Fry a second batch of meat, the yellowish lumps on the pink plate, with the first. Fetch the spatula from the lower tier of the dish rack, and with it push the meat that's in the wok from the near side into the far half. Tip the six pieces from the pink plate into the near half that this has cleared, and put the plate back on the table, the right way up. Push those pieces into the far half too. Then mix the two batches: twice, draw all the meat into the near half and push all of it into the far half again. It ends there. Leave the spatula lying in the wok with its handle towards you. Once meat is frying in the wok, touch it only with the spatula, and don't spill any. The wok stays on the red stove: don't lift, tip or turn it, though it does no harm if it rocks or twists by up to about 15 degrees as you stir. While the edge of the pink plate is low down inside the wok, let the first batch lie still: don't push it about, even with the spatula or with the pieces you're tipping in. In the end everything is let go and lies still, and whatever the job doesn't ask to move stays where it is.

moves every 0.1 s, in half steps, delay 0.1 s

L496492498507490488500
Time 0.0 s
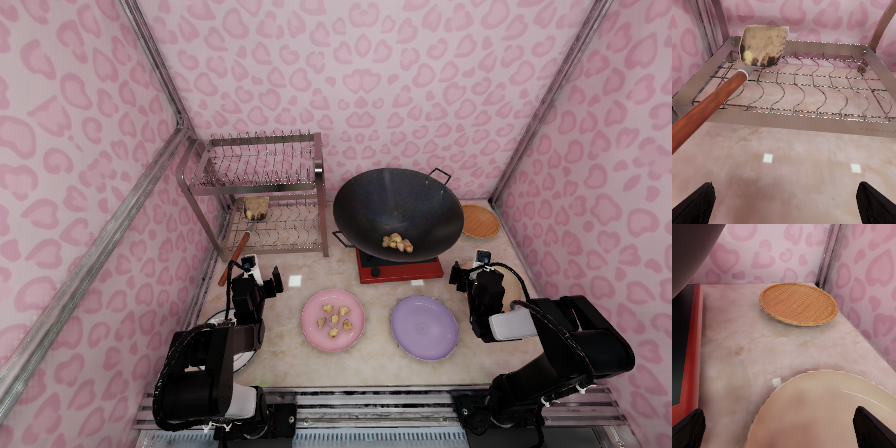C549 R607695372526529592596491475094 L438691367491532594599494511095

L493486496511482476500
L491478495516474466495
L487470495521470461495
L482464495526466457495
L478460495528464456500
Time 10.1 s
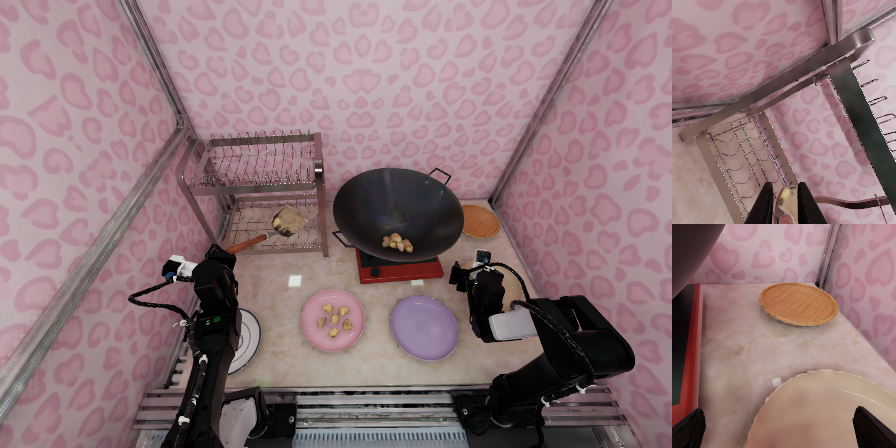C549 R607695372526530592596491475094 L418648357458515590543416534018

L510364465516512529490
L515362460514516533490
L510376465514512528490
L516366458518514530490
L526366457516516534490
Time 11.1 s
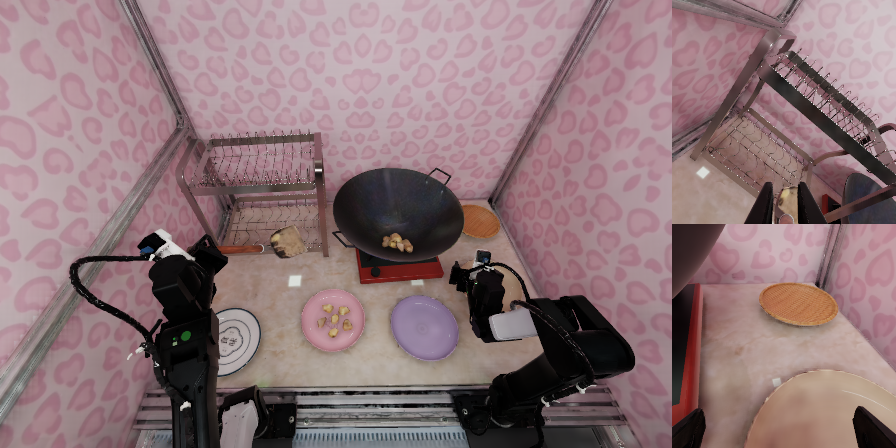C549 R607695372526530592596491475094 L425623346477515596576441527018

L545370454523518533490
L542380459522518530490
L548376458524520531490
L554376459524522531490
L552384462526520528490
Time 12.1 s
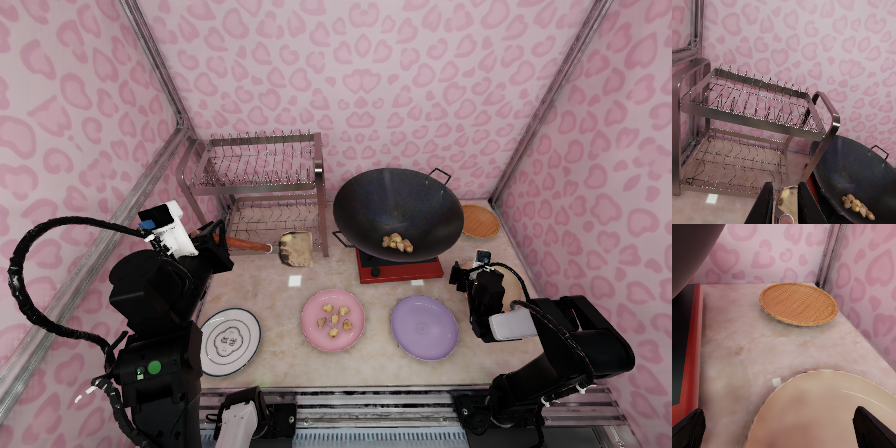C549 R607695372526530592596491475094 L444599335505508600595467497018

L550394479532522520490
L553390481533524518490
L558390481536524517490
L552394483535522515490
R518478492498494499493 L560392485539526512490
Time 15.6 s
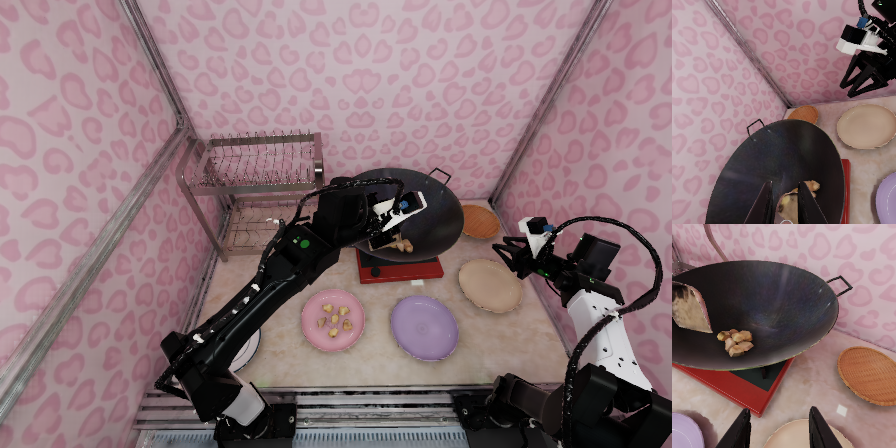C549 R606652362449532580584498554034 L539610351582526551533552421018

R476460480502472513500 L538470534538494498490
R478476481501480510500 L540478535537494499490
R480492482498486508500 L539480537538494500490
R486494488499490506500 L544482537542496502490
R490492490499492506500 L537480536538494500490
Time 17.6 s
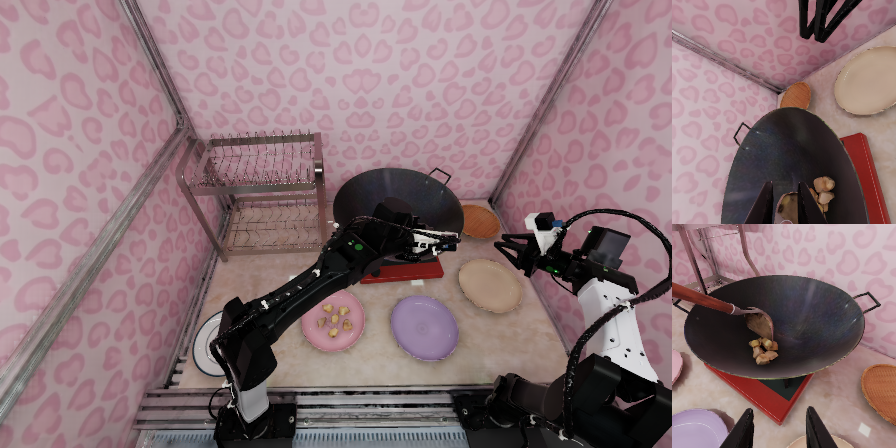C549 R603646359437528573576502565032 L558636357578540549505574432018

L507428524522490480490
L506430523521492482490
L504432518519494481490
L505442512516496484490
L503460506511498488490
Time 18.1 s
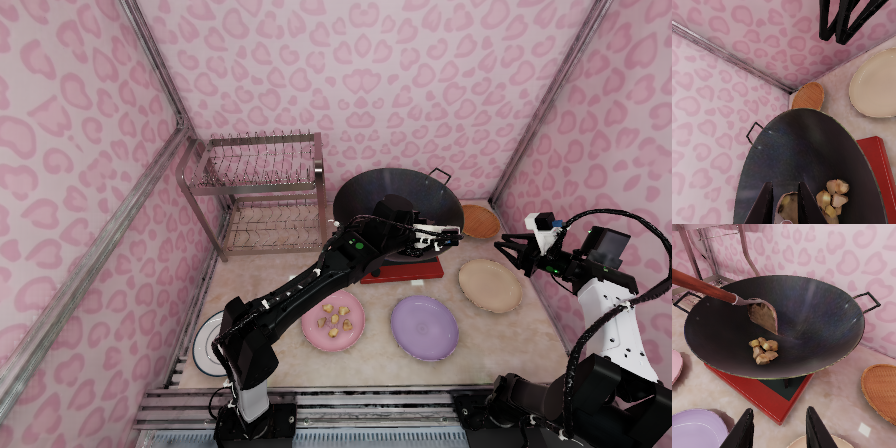C549 R603646359437528573576502565032 L558631360577534554510577437018

L504472502507500492490
L503482499505500496490
L501488498
L501496498
hold
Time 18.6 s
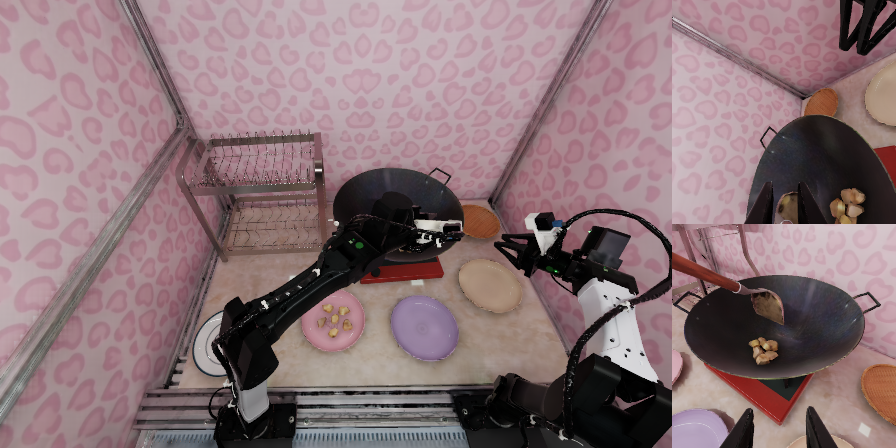C549 R603646359437528573576502565032 L559627361578528556514579440018

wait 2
L509504471509498496490
L518508442517494493490
L523512424523492492490
L518508416524490490490
L509490428526486485490
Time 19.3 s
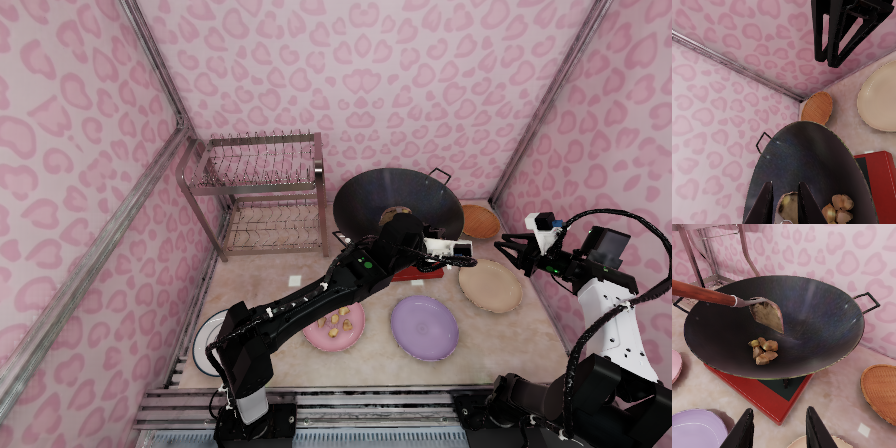C549 R603646359437528573576502565032 L564633351578526557513582445018

L498486436529480484490
L488478464521482486490
L487480461511486492490
L490484451502490496490
L491496436497492501490
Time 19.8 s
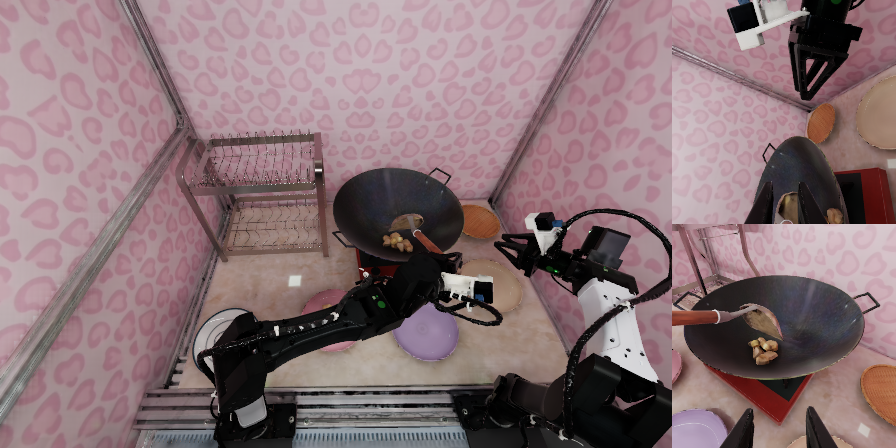C549 R603646359437528573576502565032 L569634337577515562519587455018

L493482417486496501490
L495470409476502503490
L488464439470502500490
L481456472471500495490
L475482505475498496490
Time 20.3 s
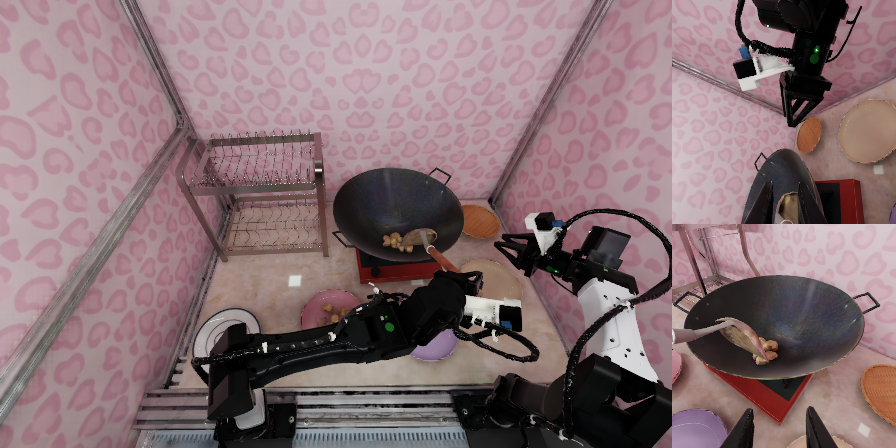C549 R603646359437528573576502565032 L573627321579517558520583448018

L474512522478496499490
L478536524481498501490
L482544517485498503490
L485548506486500504490
L488550501489502503490
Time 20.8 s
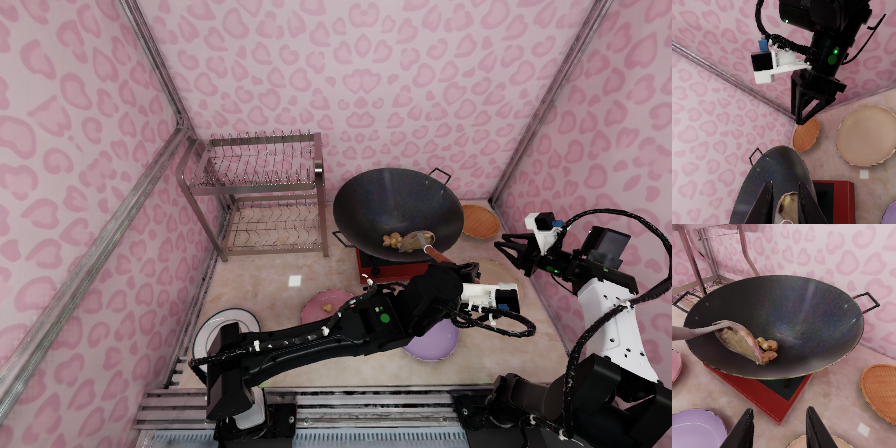C549 R603646359437528573576502565032 L571624324578518559525578443018

L488550501493502501490
L488550501
L491562504497502501490
L493572508498504504490
L493584521498506508490
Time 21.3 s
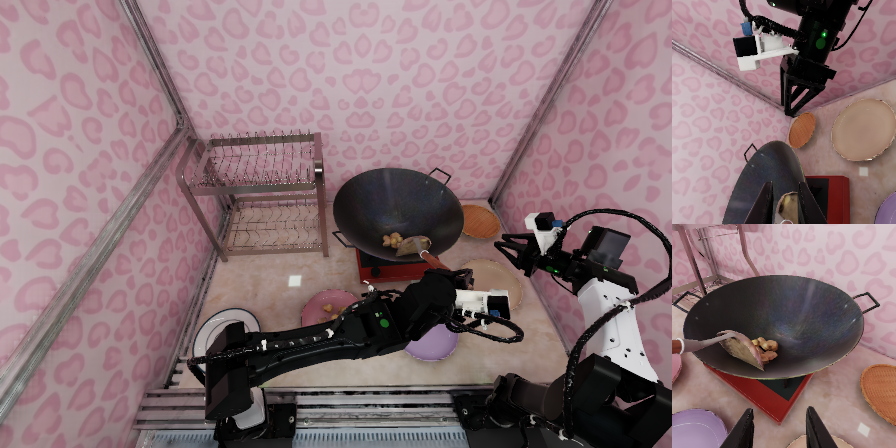C549 R603646359437528573576502565032 L570632325578519560525579443018

L492592532499506511490
L490594540500506513490
L490602544502506517490
L487610550505504521490
L485614553506502523490
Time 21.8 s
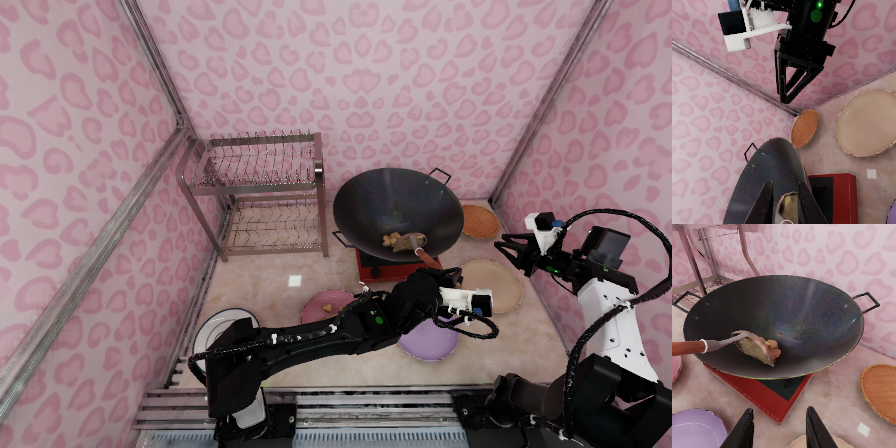C549 R603646359437528573576502565032 L569640331579516559524581446018

L478610558507500524490
L470608563507500524490
L466602568507498524490
L461600572506496526490
L457600579507494529490
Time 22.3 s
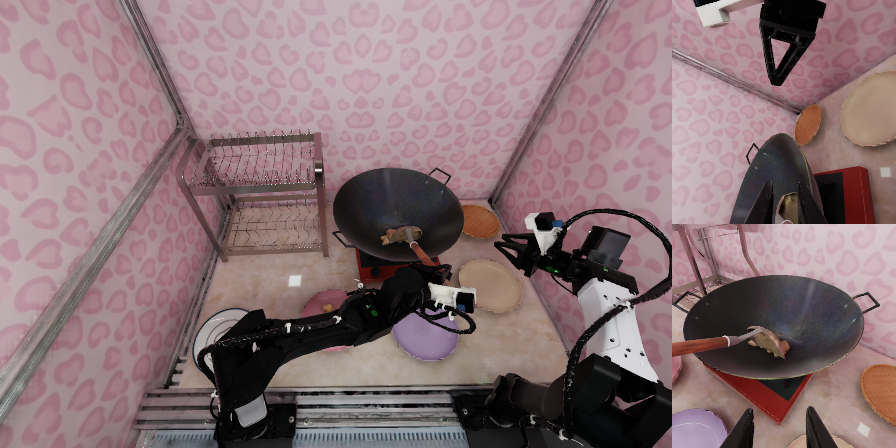C549 R603646359437528573576502565032 L567648339581515557519586452018

L454602582506492531490
L456604585503492533490
L458606586499492536490
L461600593493490537490
L467586594488490535490
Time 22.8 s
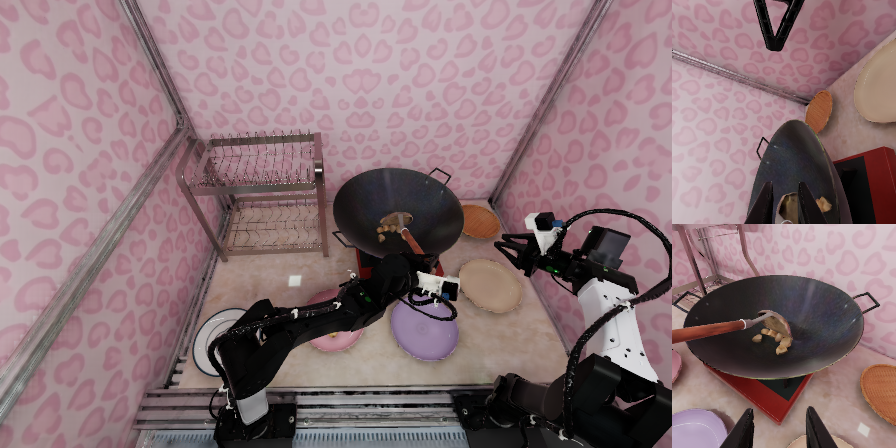C549 R603646359437528573576502565032 L563653351580515559512591461018

L476566574487492527490
L476568557487490525490
L487558525490494519490
L501532503494498511490
L505516487489498508490
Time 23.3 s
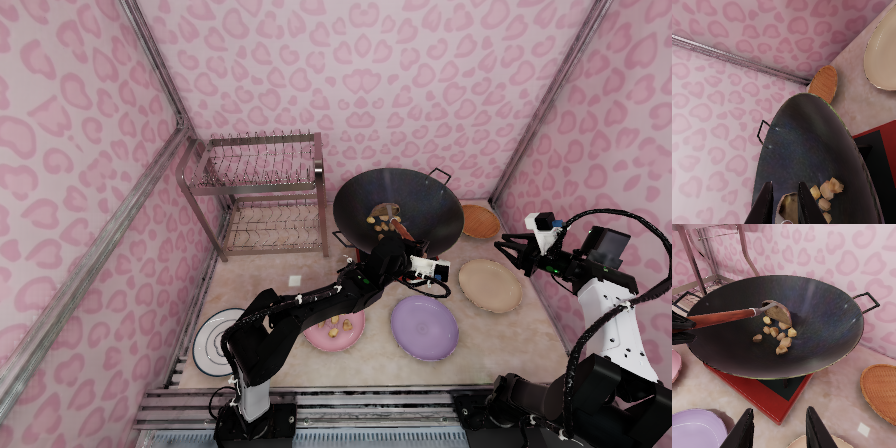C549 R603646359437528573576502565032 L560655362576520562508592461018

L507502474484500505490
L503464470470502502490
L498426465460504499490
L489394474459504492490
L483380477463504489490
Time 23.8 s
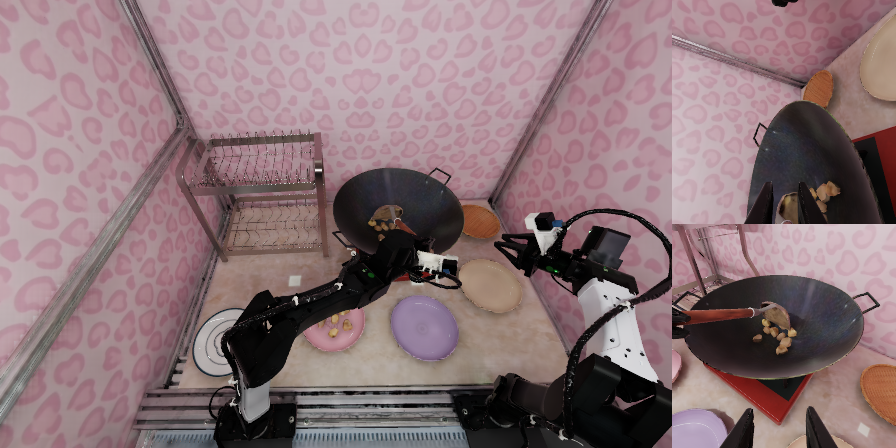C549 R603646359437528573576502565032 L563648361576525560508588454018

L480396482474504488490
L484422487481504492490
L482470490485504499490
L483500493485502503490
L484516496486502504490
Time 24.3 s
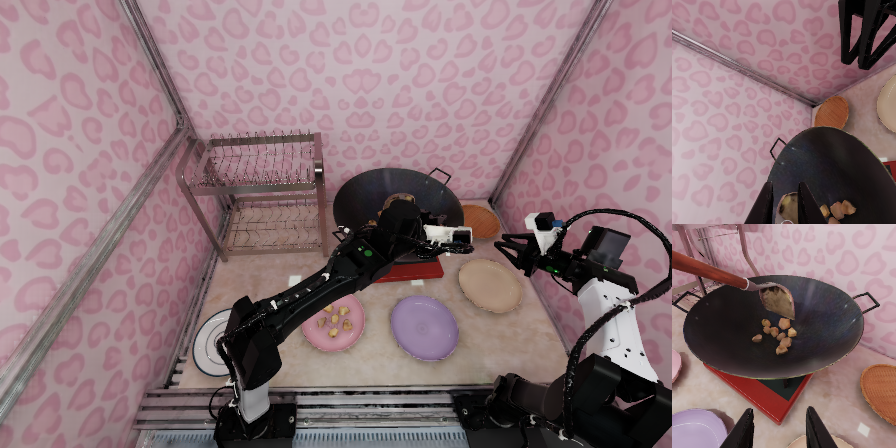C549 R603646359437528573576502565032 L564626359579522557515584447018

L484516496488500505490
L486508497492500502490
L486506497493500501490
L488502498
L490498497
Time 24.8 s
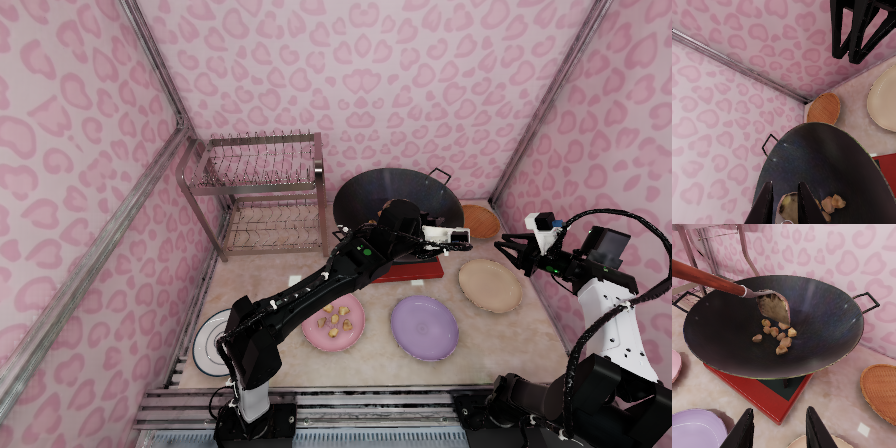C549 R603646359437528573576502565032 L563629359579526556513582444018

L491496495
L496496495
L497500496
L500506500
L502512501
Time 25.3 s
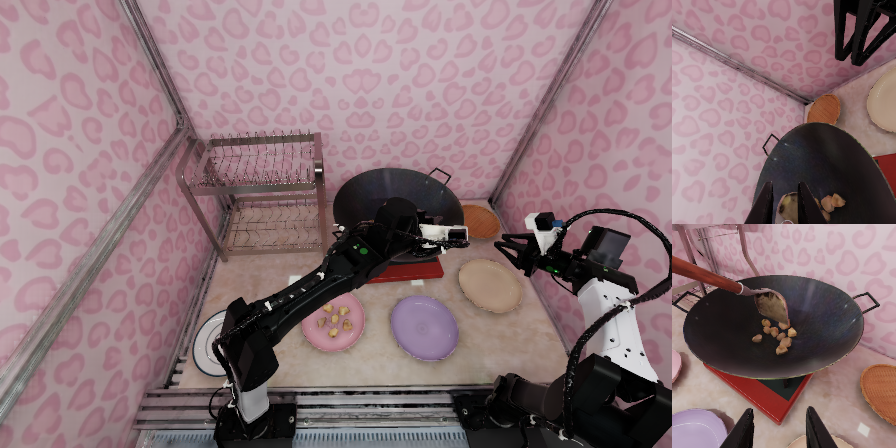C549 R603646359437528573576502565032 L562627358579525556514581443018

L502510501
L502506501
hold
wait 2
L491504486505508498490
L479506472510514499490
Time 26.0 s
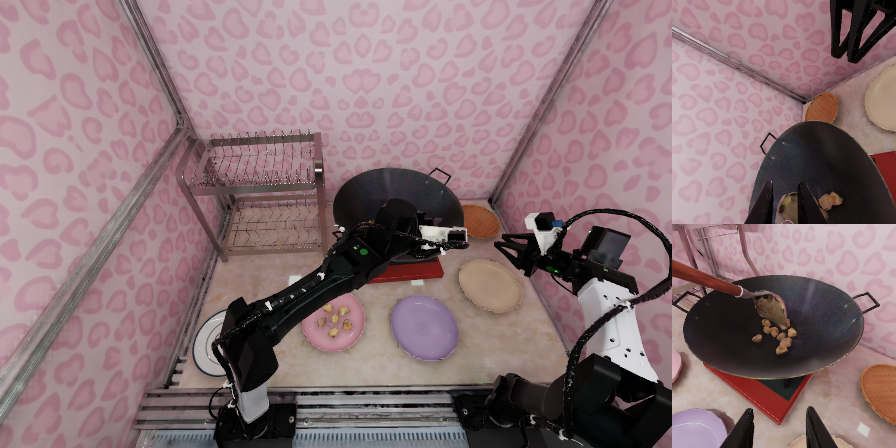C549 R603646359437528573576502565032 L561629358579526555514581443018

L468506458514520496490
L466486454520524493490
L467468452525526486490
L468464453528528486490
L469468452528530486490
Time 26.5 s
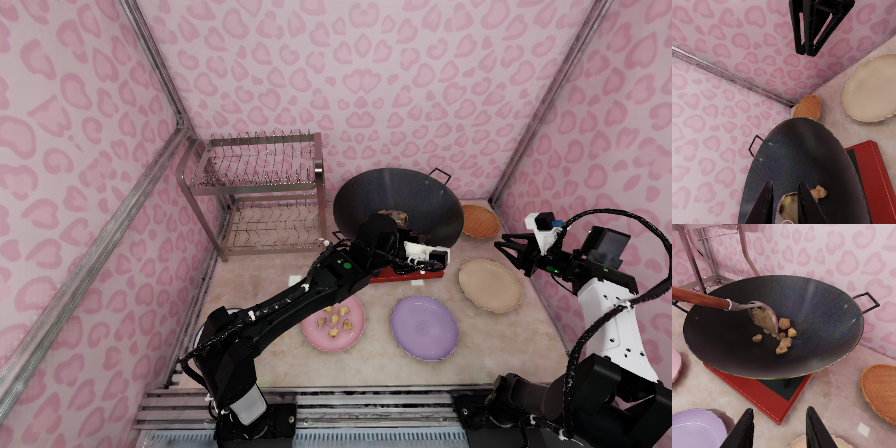C549 R603646359437528573576502565032 L554635351584526547506582443018

L471476453527530487490
L462492452524528490490
L453506452520528493490
L450512455516524495490
L453508447508518498490
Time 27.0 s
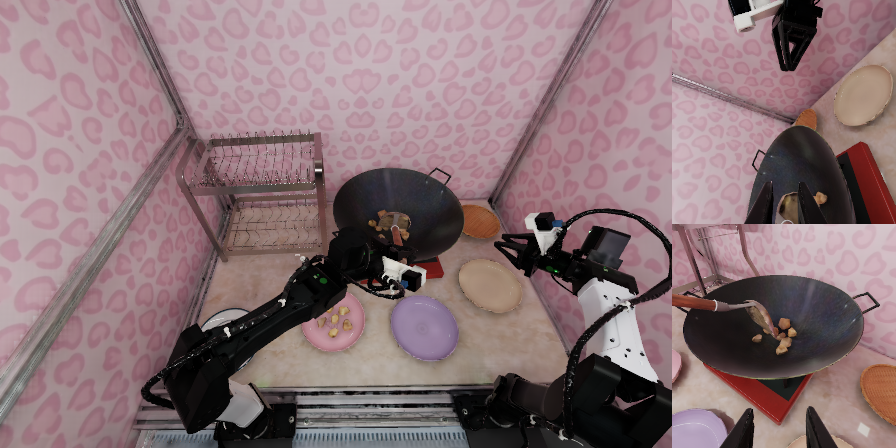C549 R603646359437528573576502565032 L544638342591520536501586449018

L458502439500514500490
L476492444493512501490
L489492458485508503490
L505508487482506504490
L513524509479504505490
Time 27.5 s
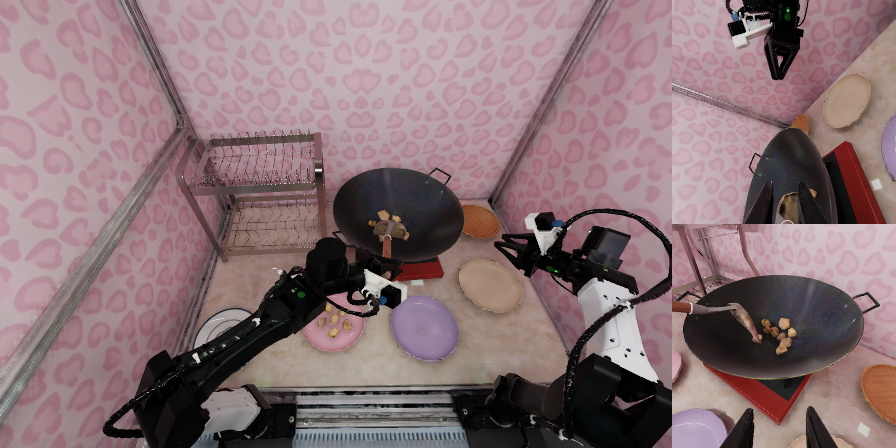C549 R603646359437528573576502565032 L536638334593520531499585448018

L515524515485504503490
L517522514490504501490
L513520514493502501490
L512520511
L510530510499502497490
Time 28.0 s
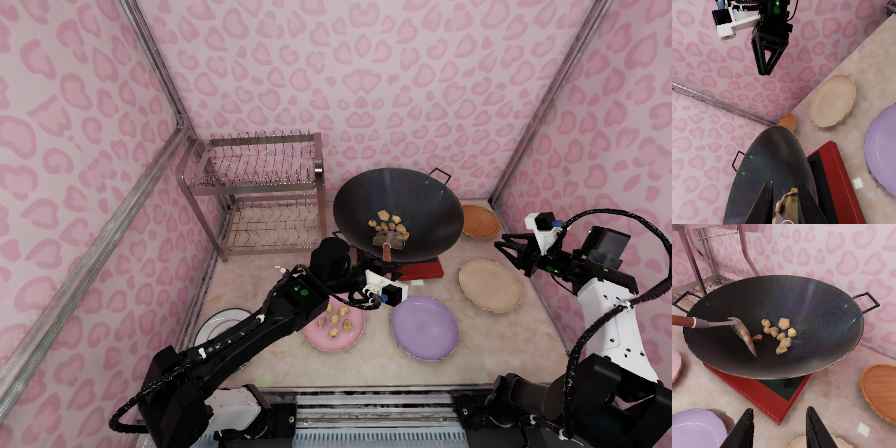C549 R603646359437528573576502565032 L537642334593524529497581442018

L510544510502504496490
L508558515506504497490
L507566524509504496490
L508568541509504496490
L510566553509504496490
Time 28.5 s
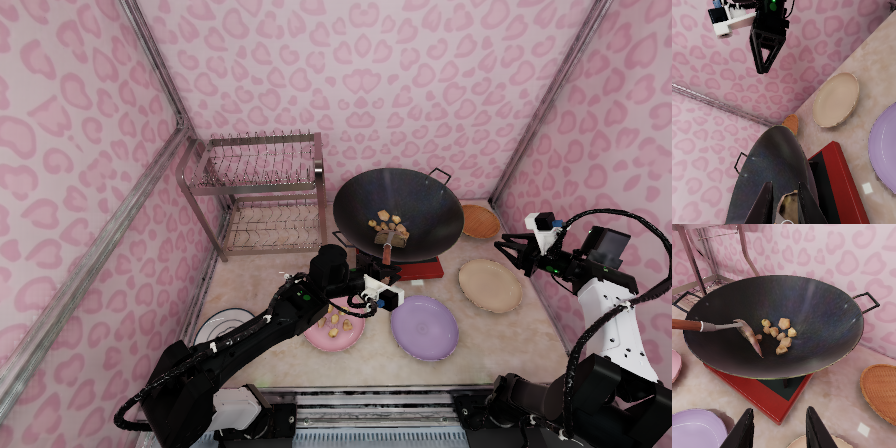C549 R603646359437528573576502565032 L537647336594519529500584446018

L510560562508502498490
L511556563508502498490
L512552561507502499490
L514548567507500499490
L515548574
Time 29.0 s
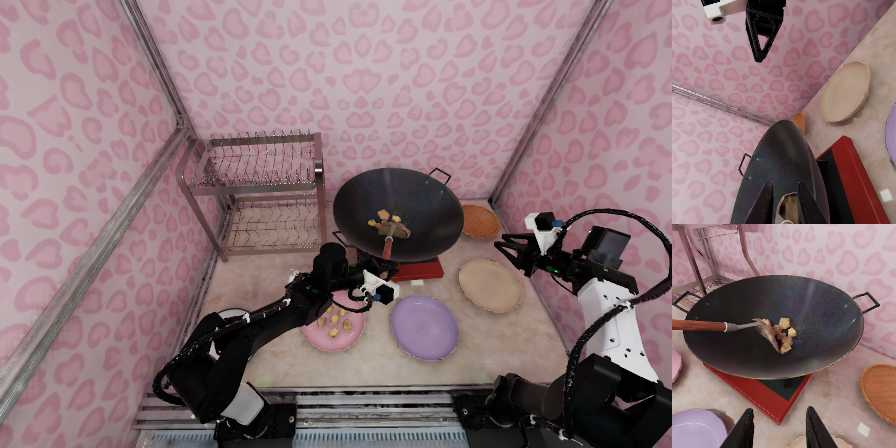C549 R603646359437528573576502565032 L539655345595513527501588452018

L516550584497496501490
L517532595489494503490
L517518603479494505490
L509520584478492506490
L506512569486490504490
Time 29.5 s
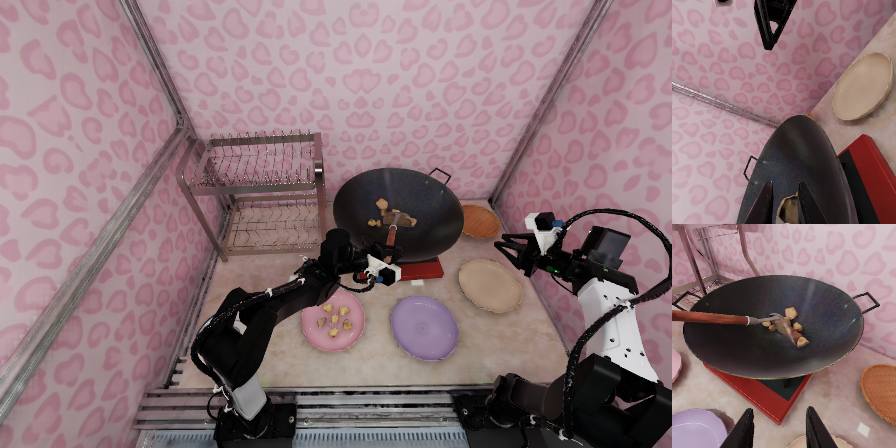C549 R603646359437528573576502565032 L543655358596510526504588452018

L503504558496490503490
L505514537504488500490
L504524518514484496490
L507522499505480503490
L516514488493476510490
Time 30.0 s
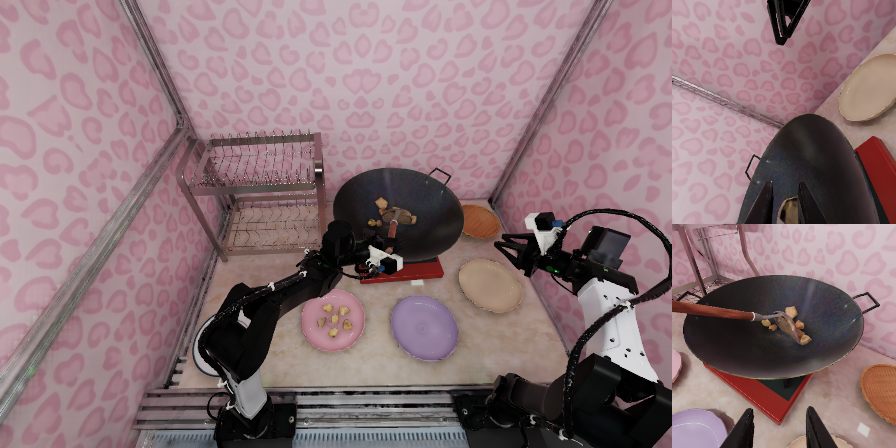C549 R603646359437528573576502565032 L544653361596509527506587451018

L522466494477470517490
L524430493465466522490
L530400498465470518490
L528388504470472513490
L522408505482480508490
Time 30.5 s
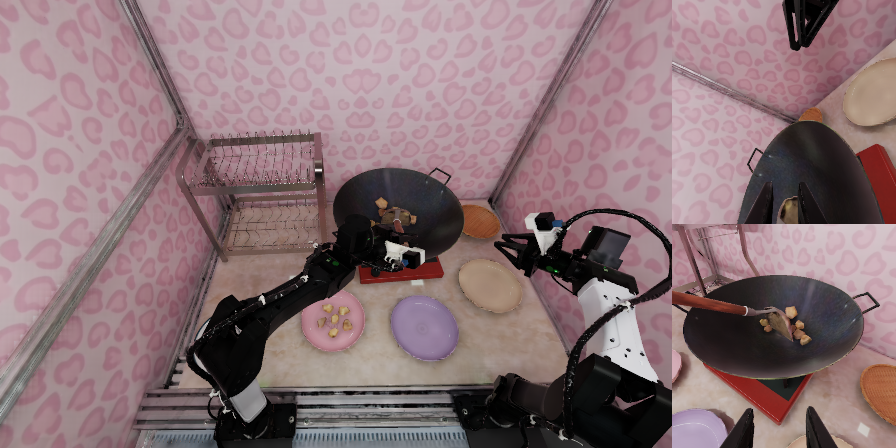C549 R603646359437528573576502565032 L550643358592517536506583445018

L518430505488486505490
L513476505490492506490
L511510506489494508490
L510528507489496508490
L511528508492496507490
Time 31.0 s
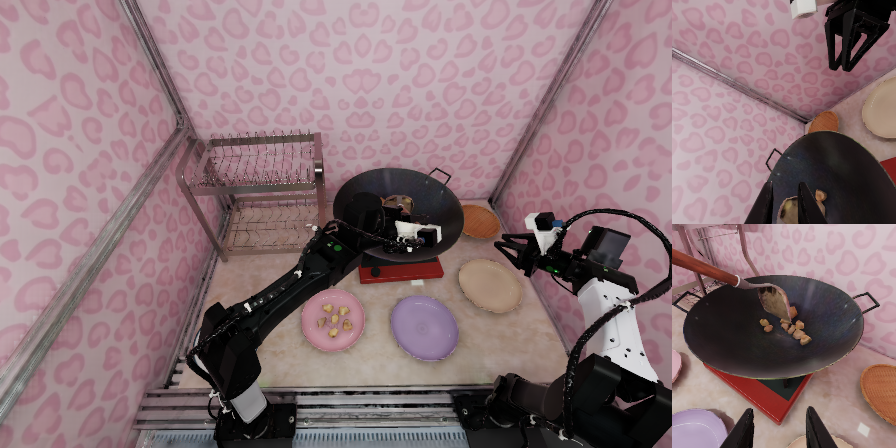C549 R603646359437528573576502565032 L552625358589518543511581443018

L512518507495498504490
L514514508
L513512505
L509506505
L504500502
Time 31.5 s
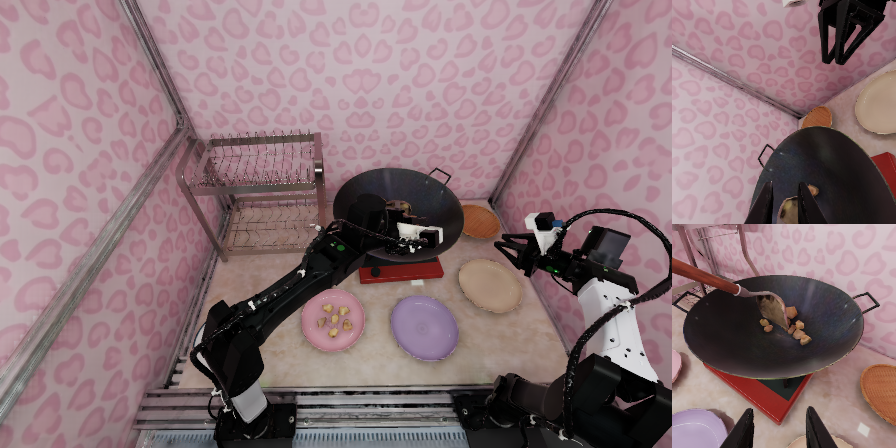C549 R603646359437528573576502565032 L553628358588521543510580441018

L501494503
L499492502
L500494500
hold
hold
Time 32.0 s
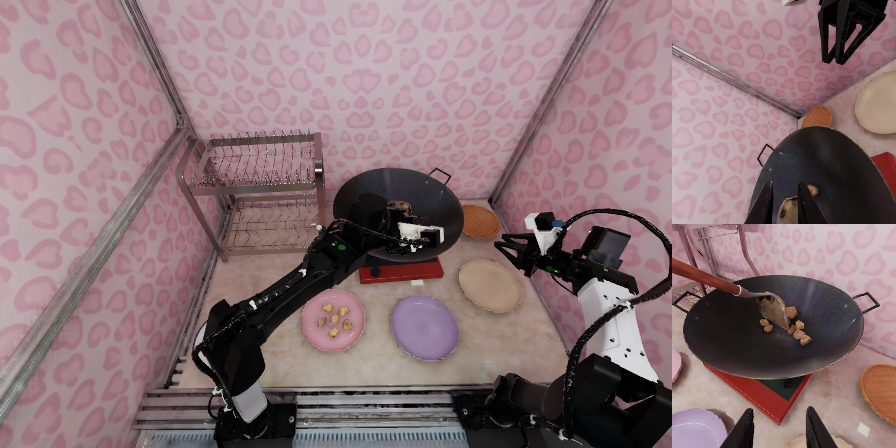C549 R603646359437528573576502565032 L554628358588522543510580440018

L483512482510510507490
L466526461521518516490
L448542445531526523490
L432540432534532525490
L444510447530526516490
L443506451531524514490
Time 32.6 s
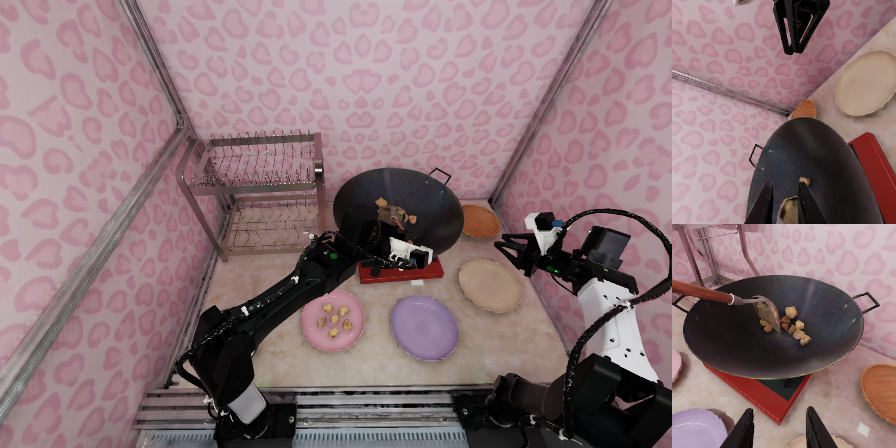C549 R603646359437528573576502565032 L548636353589528537495585447018

L439518449528526515490
L450526455519522515490
L453534456512516516490
L461540454508512515490
L472550455498508512490
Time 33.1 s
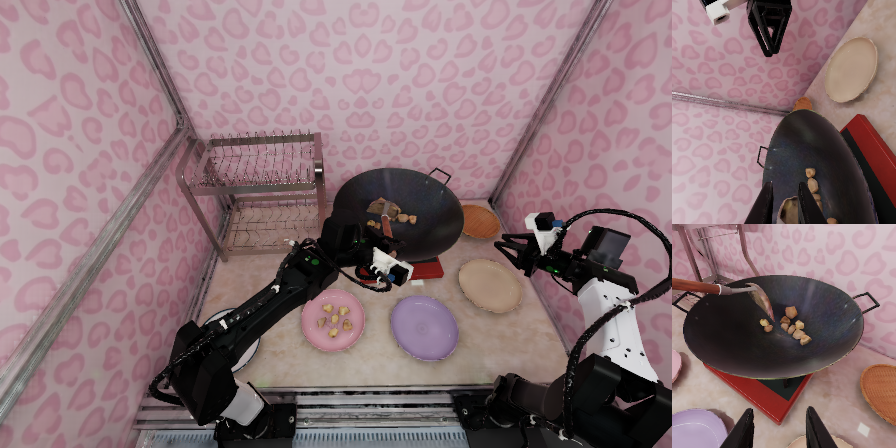C549 R603646359437528573576502565032 L540639348590531532484590459018

L484554466491504509490
L494550481490502506490
L499550490491500504490
L498544495492500502490
L499542497493500501490
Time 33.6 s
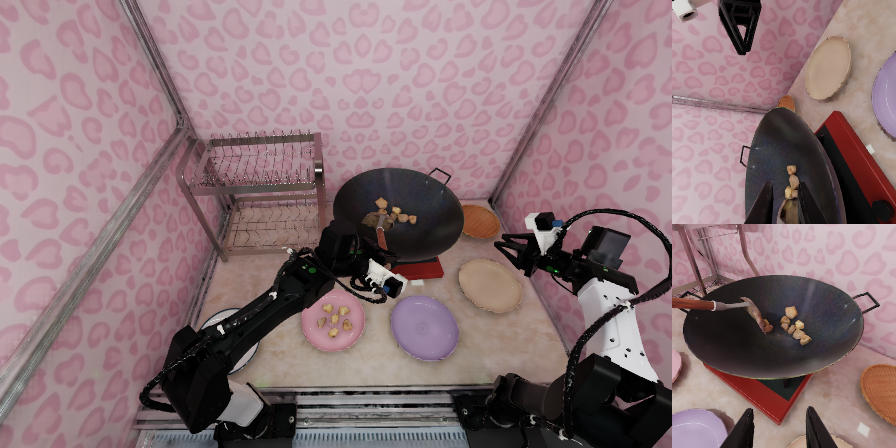C549 R603646359437528573576502565032 L537647345588537530479587456018

L501542498
L500544500
L493552505500504500490
L487556511503506499490
L485556524507508499490
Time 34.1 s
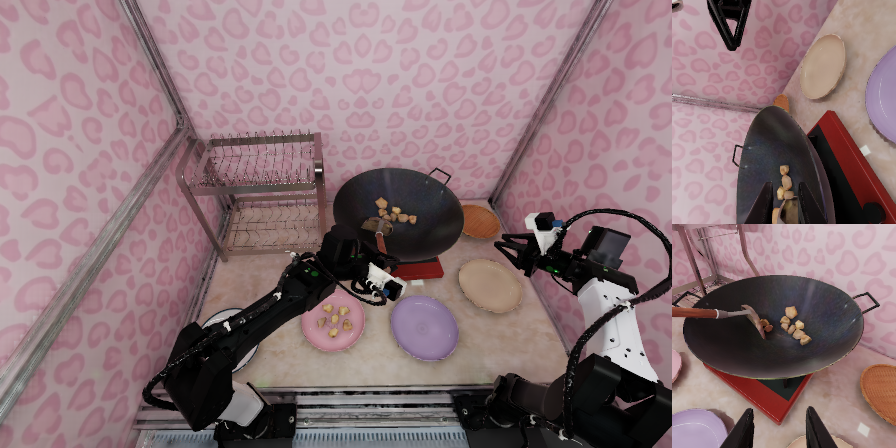C549 R603646359437528573576502565032 L537652345588537530479587455018

L484554539511508501490
L484554550511508506490
L487556554509506509490
L492550561505504512490
L497546573505500512490
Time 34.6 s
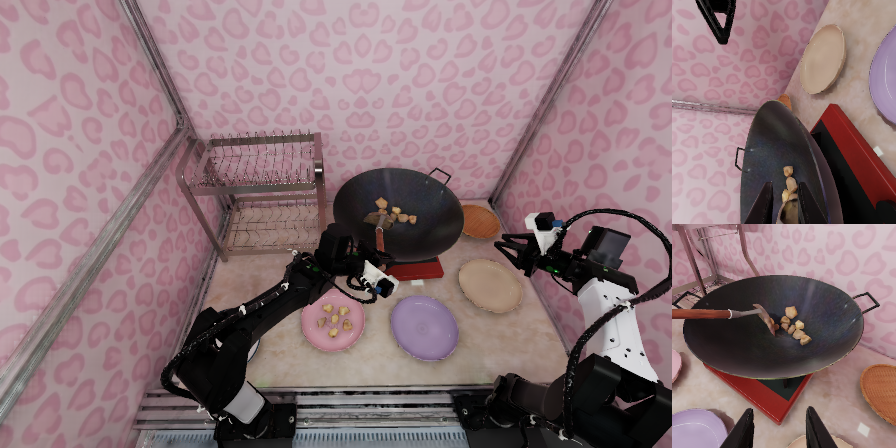C549 R603646359437528573576502565032 L537657352590534527477589461018

L498540576504496514490
L496538575504494514490
L492530569508492511490
L490526561512490507490
L485516544511488501490
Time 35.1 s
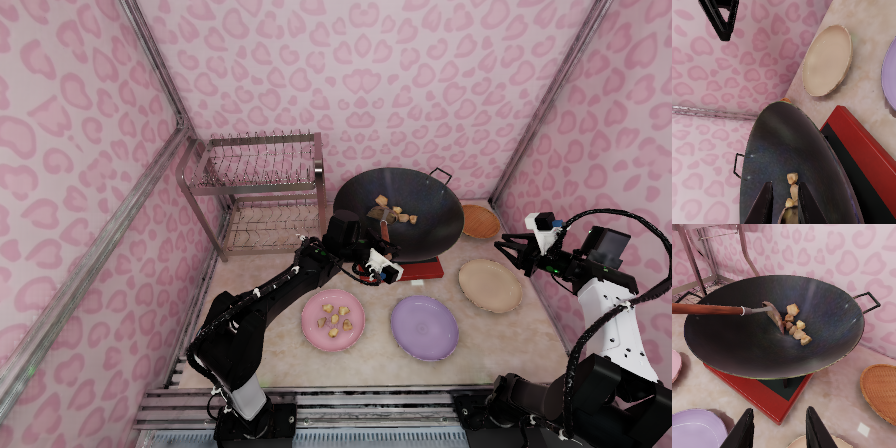C549 R603646359437528573576502565032 L541656358591535522475588460018

L486502534511486497490
L497476523499476493490
L506450510491470488490
L520418504481462485490
L529382497472458480490
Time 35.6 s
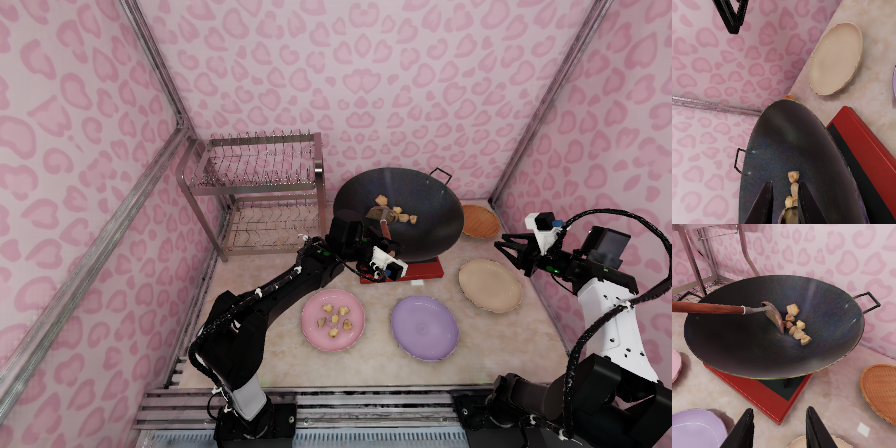C549 R603646359437528573576502565032 L543654359590534527481588456018

L526366494471462478490
L523370487474470477490
L512400486482480483490
L504428488488488489490
L496464491491492495490
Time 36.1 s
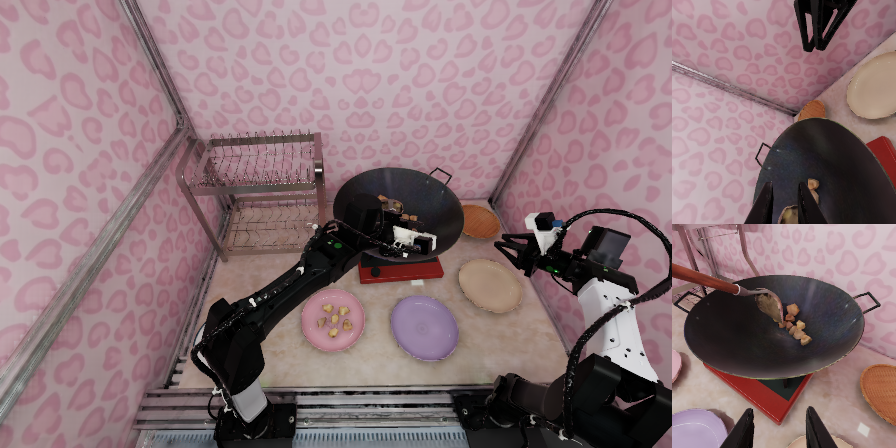C549 R603646359437528573576502565032 L552631359588525539501583445018

L492490493493494501490
L491504495495496502490
L492502493
L495498493
L495498493
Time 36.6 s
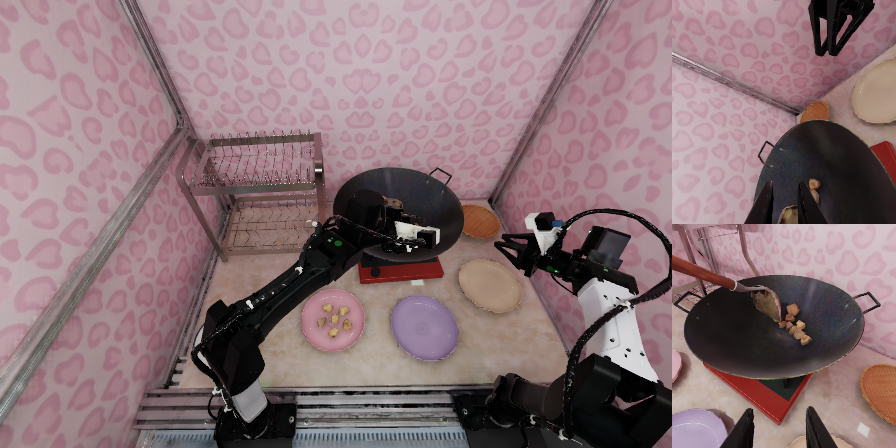C549 R603646359437528573576502565032 L552628359587525541504582442018

L495498493
L495496493
L495496493
L495494493
L496494495
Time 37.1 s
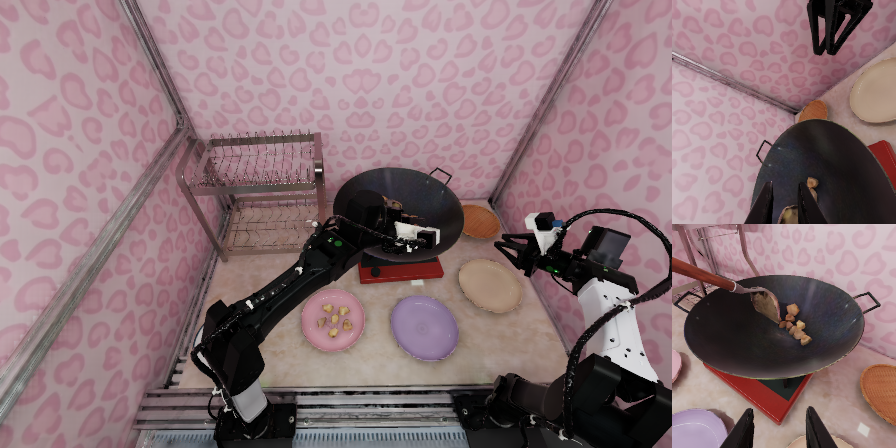C549 R603646359437528573576502565032 L552629359587526541504581442018

L497498496
hold
L500508500
L502506501
hold
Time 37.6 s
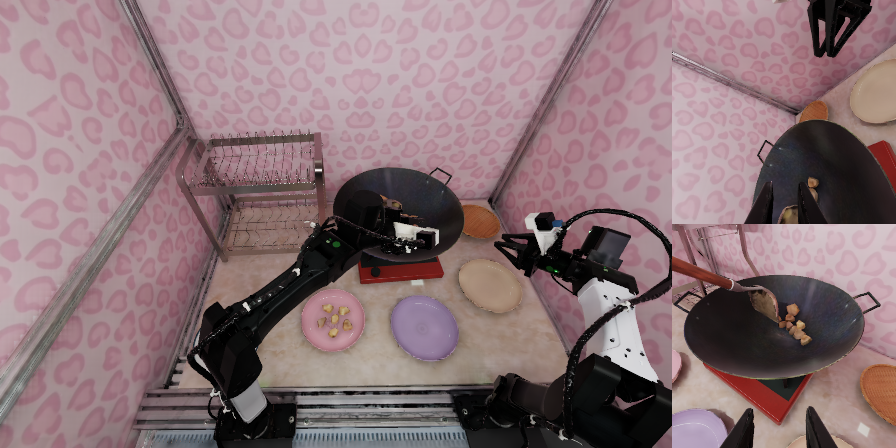C549 R603646359437528573576502565032 L551628358587526541504581442018

hold
hold
R478510495489502503500 L480476503510504499490
R456522492477506506500 L460454503522508496490
R449526489471508507500 L449442502530508496490
R440536481464512508500 L438426501537510495490
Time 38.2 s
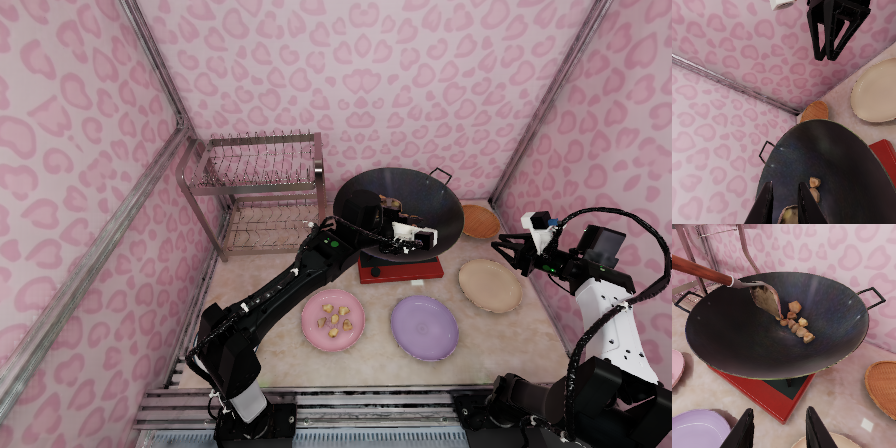C549 R600647359437531572576505565032 L549627358588525541503583444018

R443542479459518509500 L438414496545512492490
R450546480460518510500 L451424494542514493490
R452550476458520511500 L453426490544514494490
R452554474456524510500 L452426488546516495490
R458548477461522509500 L459438487539514496490
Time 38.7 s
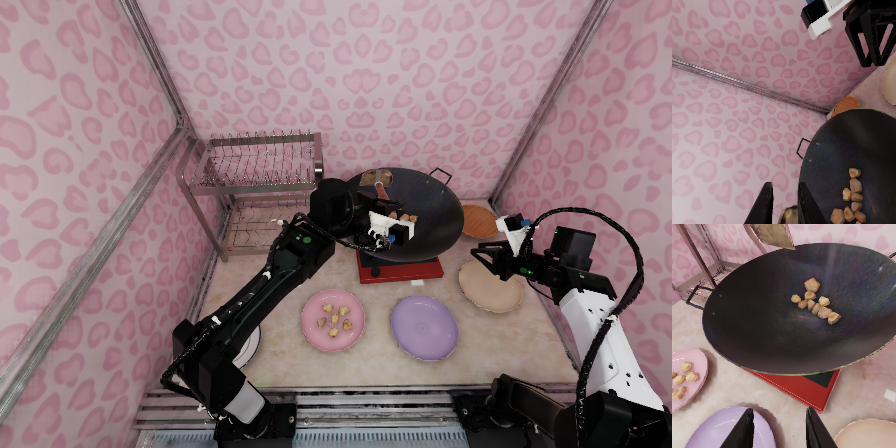C549 R588652356439542567579521558032 L537613358590513542504593462018

R457548474459522508500 L454432484543514496490
R457550474459526509500 L451428481546514495490
R461546475462522507500 L459436483543512496490
R461548472464524508500 L453434481544510494490
R462546473464524508500 L448432479546508495490
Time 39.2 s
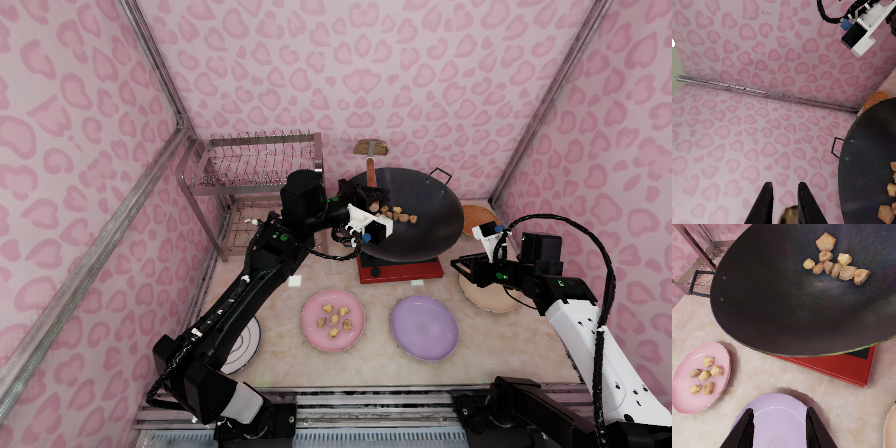C549 R576659351442554561581536546032 L528602357592502539506598482018

R462546473467522507500 L447438480542508498490
R464542474467524507500 L439436483540504497490
R466542475468524505500 L434436483539502499490
R462542473469524506500 L430438483537500499490
R465542472470524504500 L423444483532496499490
